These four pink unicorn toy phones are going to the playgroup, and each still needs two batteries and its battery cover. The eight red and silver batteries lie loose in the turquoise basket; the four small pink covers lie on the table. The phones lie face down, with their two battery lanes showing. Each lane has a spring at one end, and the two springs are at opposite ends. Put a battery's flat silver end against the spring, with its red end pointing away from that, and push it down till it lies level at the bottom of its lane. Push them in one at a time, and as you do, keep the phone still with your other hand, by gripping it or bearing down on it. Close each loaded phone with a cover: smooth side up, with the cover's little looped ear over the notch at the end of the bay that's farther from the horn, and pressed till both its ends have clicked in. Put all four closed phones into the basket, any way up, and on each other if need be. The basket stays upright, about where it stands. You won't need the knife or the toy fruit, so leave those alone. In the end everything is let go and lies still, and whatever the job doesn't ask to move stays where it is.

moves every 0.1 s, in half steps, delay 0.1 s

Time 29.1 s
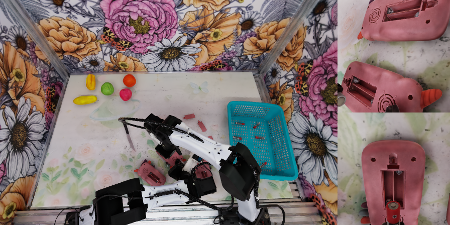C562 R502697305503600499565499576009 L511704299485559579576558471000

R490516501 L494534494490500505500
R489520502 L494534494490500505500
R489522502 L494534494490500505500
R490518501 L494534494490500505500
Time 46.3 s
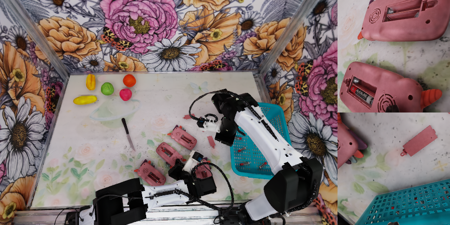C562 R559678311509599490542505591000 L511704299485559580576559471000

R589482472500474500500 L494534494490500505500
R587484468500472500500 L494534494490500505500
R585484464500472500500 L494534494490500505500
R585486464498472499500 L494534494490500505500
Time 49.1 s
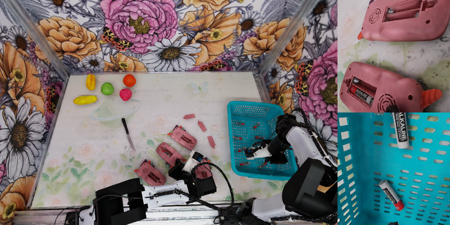C562 R609698296507598482500518598000 L511704299485559580576559471000

R501498487 L494534494490500505500
R501498487 L494534494490500505500
R500498488 L494534494490500505500
R499498490 L494534494490500505500
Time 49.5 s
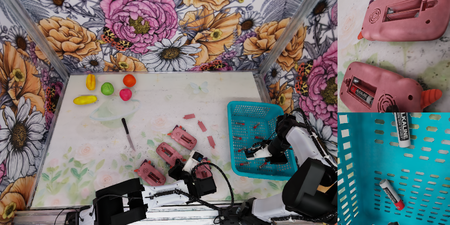C562 R609698295508598481499519598000 L511704299485559580576559471000

R498498492 L494534494490500505500
R498498492 L494534494490500505500
R499498494 L494534494490500505500
R498498496 L494534494490500505500
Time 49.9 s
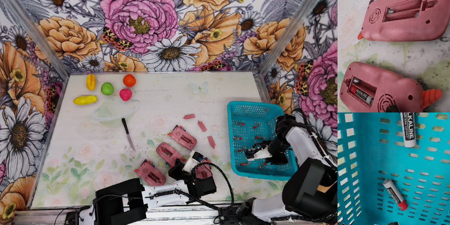C562 R609698295508598480498521598000 L511704299485559580576559471000

L494534494490500505500
L494534494490500505500
L494534494490500505500
L494534494490500505500
R504510500502502501535 L494534494490500505500
R509520501502502501535 L494534494490500505500
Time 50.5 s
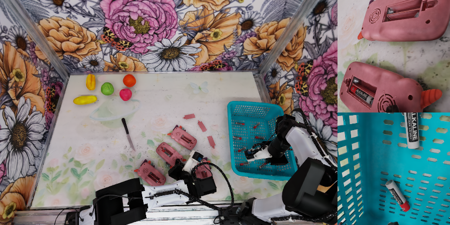C562 R609699294508597479498522598012 L511704299485559580576559471000

R511532502503502499522 L494534494490500505500
R512536508 L494534494490500505500
R510536511 L494534494490500505500
R511532512 L494534494490500505500
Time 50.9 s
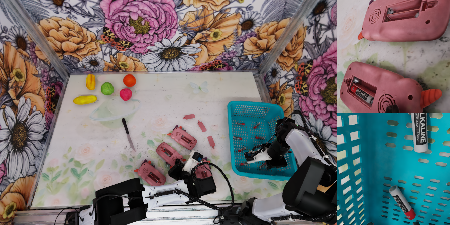C562 R609702292507597478499522598034 L511704299485559580576559471000

R512530515 L494534494490500505500
R511526512 L494534494490500505500
R510526511 L494534494490500505500
R508526510 L494534494490500505500
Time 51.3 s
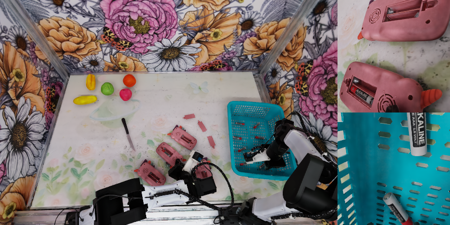C562 R610705293508597479499521598034 L511704299485559580576559471000

R508524510 L494534494490500505500
R506520509 L494534494490500505500
R506514509 L494534494490500505500
R506510509 L494534494490500505500
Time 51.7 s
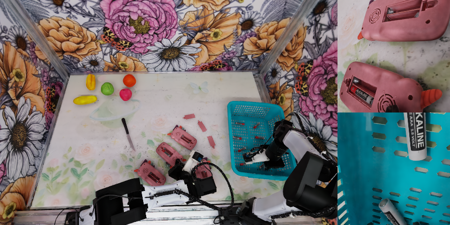C562 R610707293508597479499521598034 L511704299485559580576559471000

R505510508 L494534494490500505500
R505510508 L494534494490500505500
R506508506 L494534494490500505500
R504504505 L494534494490500505500
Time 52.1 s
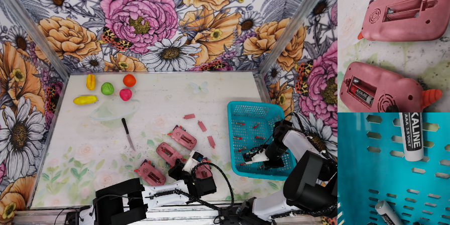C562 R610708294508598479499521598034 L511704299485559580576559471000

R502500504 L494534494490500505500
L494534494490500505500
R501500503500502500466 L494534494490500505500
R501500503500502500466 L494534494490500505500
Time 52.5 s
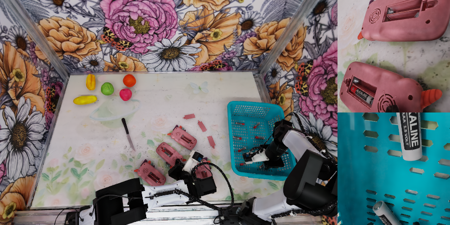C562 R611708294508598480499521598024 L511704299485559580576559471000

R501500503500502500486 L494534494490500505500
R501498503500502500491 L494534494490500505500
R501498503500502500491 L494534494490500505500
R501498503500502500491 L494534494490500505500
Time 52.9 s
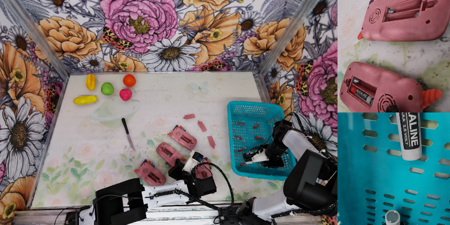C562 R611708294508598479499521598009 L511704299485559580576559471000

L494534494490500505500
L494534494490500505500
L494534494490500505500
L494534494490500505500
L494534494490500505500
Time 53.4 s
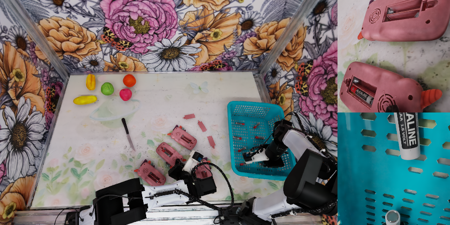C562 R611708294508597479500521598009 L511704299485559580576559471000

L494534494490500505500
L494534494490500505500
L494534494490500505500
R500484500 L494534494490500505500
R500468500 L494534494490500505500
R498424499 L494534494490500505500
R497386493 L494534494490500505500
R482360495502500501491 L494534494490500505500
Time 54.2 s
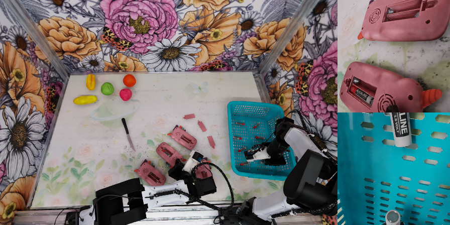C562 R612703296508598480500520598009 L511704299485559580576559471000

R463354491502502501491 L494534494490500505500
R437390488498506503491 L494534494490500505500
R415422491495510504491 L494534494490500505500
R431458485494510506491 L494534494490500505500
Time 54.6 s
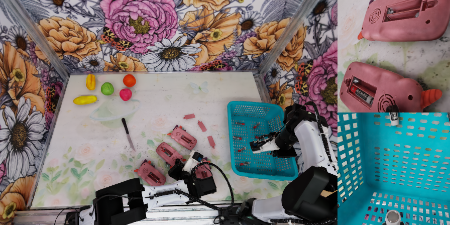C562 R607682299511598484501516599009 L511704299485559580576559471000

R431470494498514503491 L494534494490500505500
R427474503503518502491 L494534494490500505500
R414472516509518501491 L494534494490500505500
R405474522511518502491 L494534494490500505500
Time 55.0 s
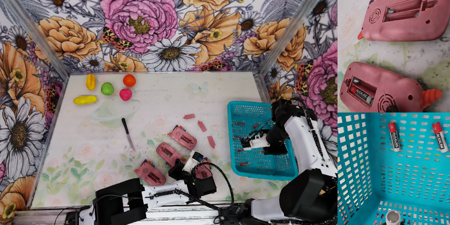C562 R596680301511598482504517598009 L511704299485559580576559471000

R408476522512522500491 L494534494490500505500
R408478522512524500491 L494534494490500505500
R409482523511524502491 L494534494490500505500
R409484523508524503491 L494534494490500505500
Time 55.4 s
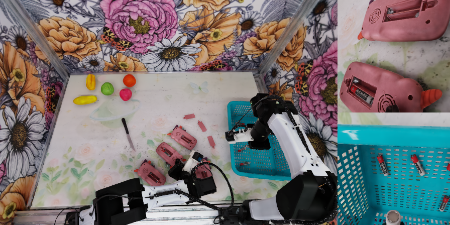C562 R584677305511599487510512599009 L511704299485559580576559471000

R409488523506524502491 L494534494490500505500
R409490520506524502491 L494534494490500505500
R408490517507524504491 L494534494490500505500
R409488513507524504491 L494534494490500505500
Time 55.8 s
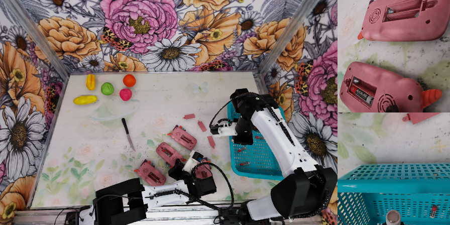C562 R568675311512599491518506598009 L511704299485559580576559471000

R408488510506524506491 L494534494490500505500
R406488506506524506491 L494534494490500505500
R405490501506524509491 L494534494490500505500
R404488498505524510491 L494534494490500505500
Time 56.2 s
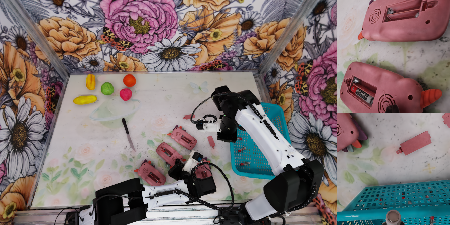C562 R555674313511599494525503597009 L511704299485559580576559471000

R404488494505524510491 L494534494490500505500
R403488492507524512491 L494534494490500505500
R402490490506522513491 L494534494490500505500
R400488489506522513491 L494534494490500505500
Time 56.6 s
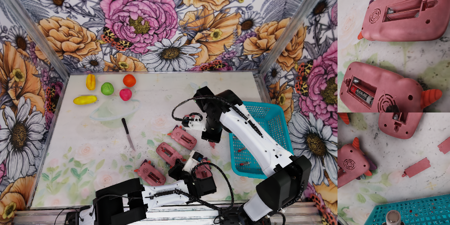C562 R541672312508600498532500595009 L511704299485559580576559471000

R399488490506522513491 L494534494490500505500
R399488490506522513491 L494534494490500505500
R400490489505522515491 L494534494490500505500
R402490490505522515491 L494534494490500505500
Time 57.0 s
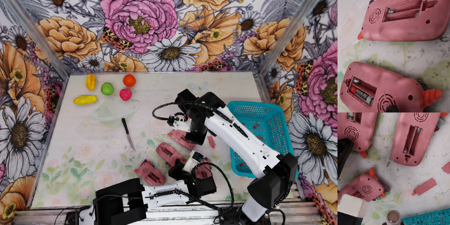C562 R526671311504600501539497592009 L511704299485559580576559471000

R402498490504522512491 L494534494490500505500
R402504490504524512491 L494534494490500505500
R409526490502524508491 L494534494490500505500
R417542492498526506491 L494534494490500505500
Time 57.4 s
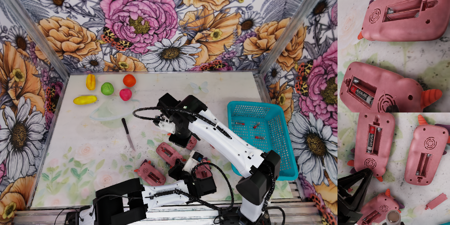C562 R510672309502600503548497588009 L511704299485559580576559471000

R435562498498526503491 L494534494490500505500
R447574504496526502491 L494534494490500505500
R463574505497522501491 L494534494490500505500
R476574501496518500491 L494534494490500505500
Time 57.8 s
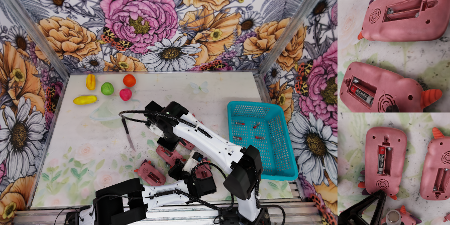C562 R504681308505600500556497583009 L511704299485559580576559471000

R482568498494514498491 L494534494490500505500
R485546498496508502491 L494534494490500505500
R485538498498506503491 L494534494490500505500
R488534497498506503491 L493534493490500505500
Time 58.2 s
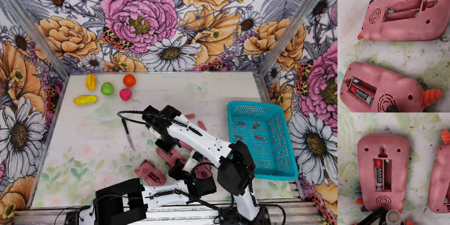C562 R503690309508600497562497578009 L511704299485559580576559471000

R489536495496504502491 L494534494490500505500
R489536495494504501491 L494534494490500505500
R490534494494504501491 L494534494490500505500
R490528494 L494534494490500505500
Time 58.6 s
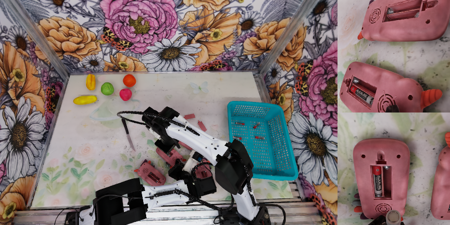C562 R503693309509599496564497577009 L511704299485559580576559471000

R493526493 L494534494490500505500
R493528493496502502491 L494534494490500505500
R493528493 L494534494490500505500
R492522495 L494534494490500505500
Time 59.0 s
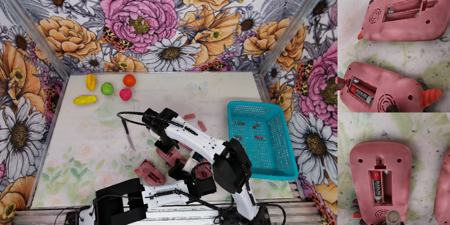C562 R503696309510599495564497577009 L511704299485559580576559471000

R493516493 L494534494490500505500
R494514491 L494534494490500505500
R494514491 L494534494490500505500
R494510494 L494534494490500505500
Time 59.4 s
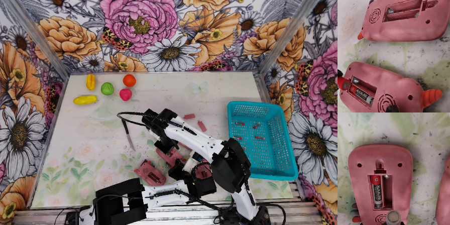C562 R503697309510599494565498576009 L511704299485559580576559471000

R493504496 L494534494490500505500
R495502497 L494534494490500505500
R498500496 L494534494490500505500
L494534494490500505500
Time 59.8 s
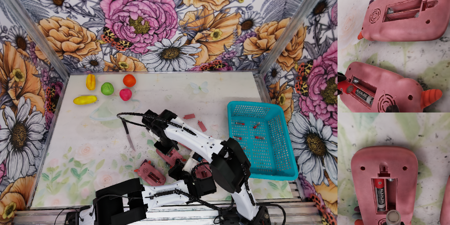C562 R502698308508599494565499576009 L511704299485559580576559471000

L494534494490500505500
L494534494490500505500
L494534494490500505500
R496504502 L494534494490500505500
R491508506 L494534494490500505500
R488516507 L494534494490500505500
R486518510 L494534494490500505500
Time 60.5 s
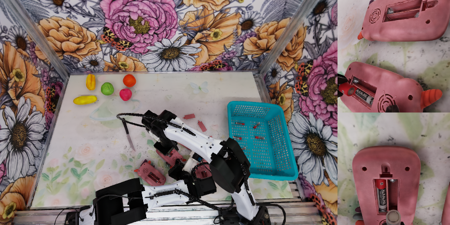C562 R502700308509599493565499576009 L511704299485559580576559471000

R485514512 L494534494490500505500
R484510514 L494534494490500505500
R482508513 L494534494490500505500
R485510512 L494534494490500505500
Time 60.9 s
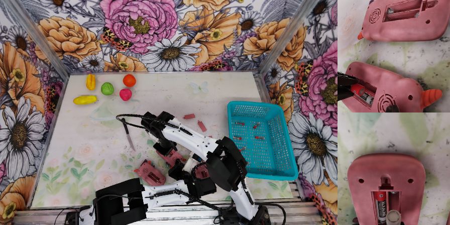C562 R501703308510599493565499576009 L511704299485559580576559471000

R486510510 L494534494490500505500
R489506510 L494534494490500505500
R493502507 L494534494490500505500
R494502506 L494534494490500505500
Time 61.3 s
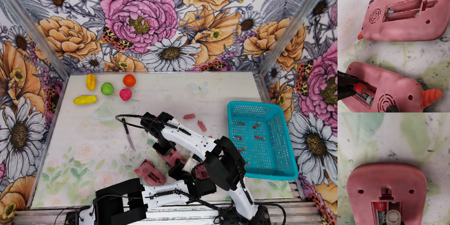C562 R500704309509599493565499576009 L511704299485559580576559471000

R495502504 L493534493490500505500
R495502504 L494534494490500505500
R497502505 L494534494490500505500
R498500503 L494534494490500505500
R498500503 L494534494490500505500
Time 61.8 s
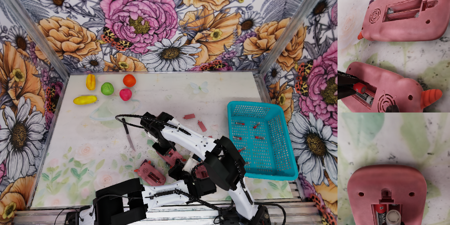C562 R500704309509599494565499576009 L511704299485559580576559471000

R498498503 L494534494490500505500
R498498503 L494534494490500505500
R498498503 L494534494490500505500
R498498503 L494534494490500505500
R498498503 L494534494490500505500
R498496503 L494534494490500505500
R498496503 L494534494490500505500
L494534494490500505500
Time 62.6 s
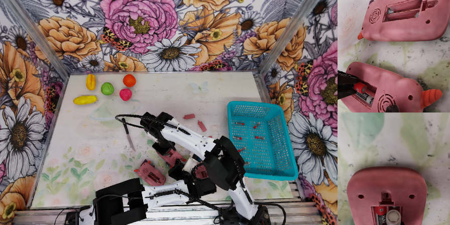C562 R499704309508599494565499576009 L511704299485559580576559471000

L494534494490500505500
L494534494490500505500
L494534494490500505500
R503500499499500497514 L494534494490500505500
R501500498499500497511 L494534494490500505500
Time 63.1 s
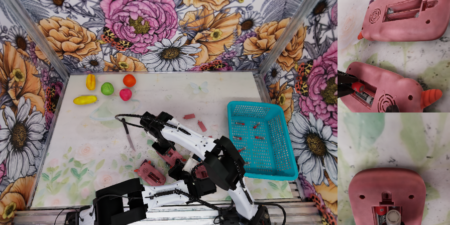C562 R499704310508599494565499576010 L511704299485559580576559471000

R500500500498500499509 L494534494490500505500
L494534494490500505500
R504500498 L494534494490500505500
R504500498 L494534494490500505500
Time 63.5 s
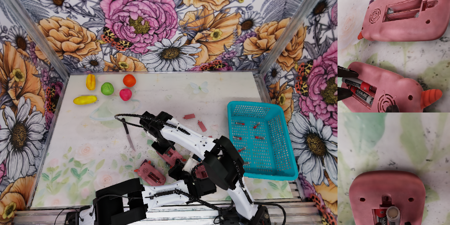C562 R499704310508599494565499576020 L511704299485559580576559471000

R502496501504500505500 L494534494490500505500
R501492506508500510500 L494534494490500505500
R500492507511502512500 L494534494490500505500
R499484509514502516500 L494534494490500505500
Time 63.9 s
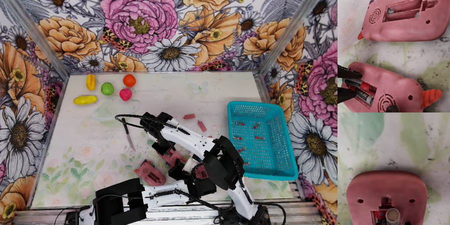C562 R499705310507600495565499576020 L511704299485559580576559471000

R497484508511500512500 L494534494490500505500
R497484508508500510500 L494534494490500505500
R496484507507500507500 L494534494490500505500
R496484507507500507500 L494534494490500505500
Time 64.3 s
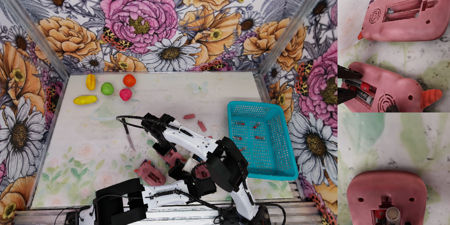C562 R499705310505600497565499576020 L511704299485559580576559471000

R497484508507500507500 L494534494490500505500
R497484508506500506500 L494534494490500505500
R498486503504500505500 L494534494490500505500
R501490503 L493534493490500505500
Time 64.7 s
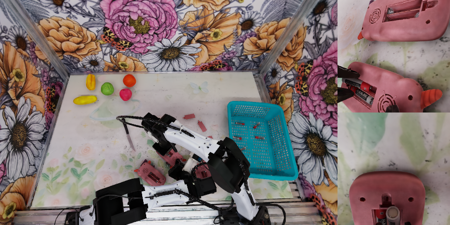C562 R498704310502600499565499576020 L511704299485559580576559471000

R503496499 L494534494490500505500
L494534494490500505500
L494534494490500505500
L494534494490500505500
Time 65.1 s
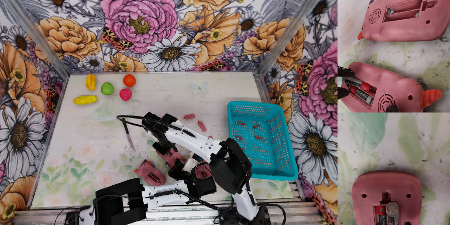C562 R498703310502600500565499576020 L511704299485559580576559471000

R501504498498500499486 L494534494490500505500
R500508500500500500486 L494534494490500505500
R500512500500500500494 L494534494490500505500
R501516498 L494534494490500505500
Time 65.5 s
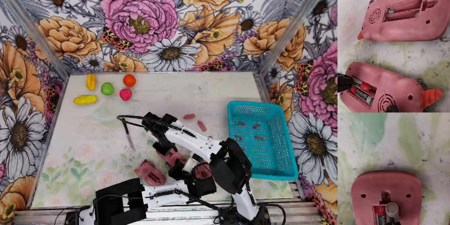C562 R499703310502600500565499576003 L511704299485559580576559471000

R505518496 L494534494490500505500
R509522494498500499500 L494534494490500505500
R514526490496500495500 L494534494490500505500
R516530486494500494500 L494534494490500505500
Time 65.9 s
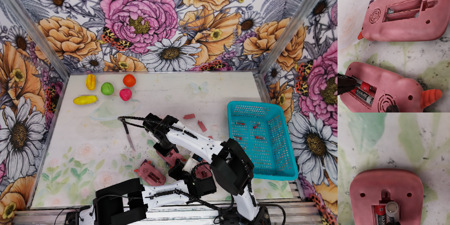C562 R499704310501600500565499576003 L511704299485559580576559471000

R520540484494500491500 L494534494490500505500
R524550482490500489500 L494534494490500505500
R520548484490500489500 L494534494490500505500
R520554484489500488500 L494534494490500505500
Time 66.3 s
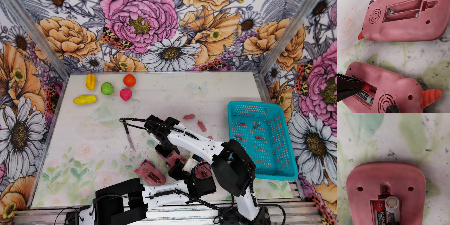C562 R501704308501600500565499576003 L511704299485559580576559471000

R522560481488500485500 L494534494490500505500
R526564478486500484500 L494534494490500505500
R529568476486500481500 L494534494490500505500
R531574474484500480500 L494534494490500505500
R533578471482500479500 L494534494490500505500
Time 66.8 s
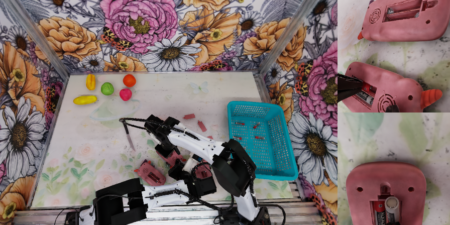C562 R501705308501600500565499576002 L511704299485559580576559471000

R535584468481500478500 L494534494490500505500
R535584468481500478500 L494534494490500505500
R535584468481500478500 L494534494490500505500
R537584469481500478500 L494534494490500505500
R537584469481500478500 L494534494490500505500
R537584469481500478500 L494534494490500505500
R537584469479500477500 L494534494490500505500
R537582469479500477500 L494534494490500505500
R537582469479500477500 L493534493490500505500
R537584469482500476500 L493534493490500505500
R527554477486500481500 L494534494490500505500
R517526485490500489500 L494534494490500505500
R508498491494500494500 L494534494490500505500
R497470498500500500500 L494534494490500505500
R497468501 L494534494490500505500
R493464503 L494534494490500505500
R490462505 L494534494490500505500
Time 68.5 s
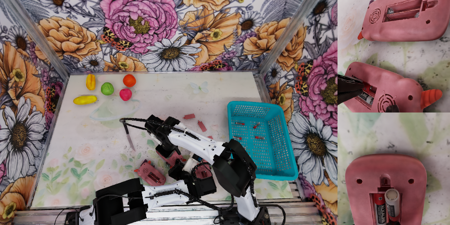C562 R502703308503600499565499576003 L511704299485559580576559471000

R491466504 L494534494490500505500
R485472512 L494534494490500505500
R478476519 L493534493490500505500
R478480519 L493534493490500505500
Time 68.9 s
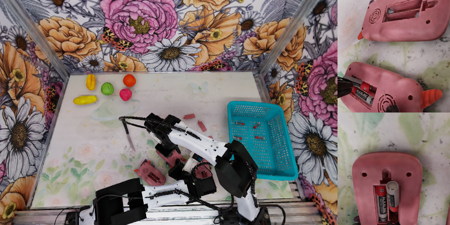C562 R500699309501600500565499576003 L511704299485559580576559471000

R480494516 L494534494490500505500
R488512511494500494500 L494534494490500505500
R487518513494500491500 L494534494490500505500
R491520511493500493500 L494534494490500505500
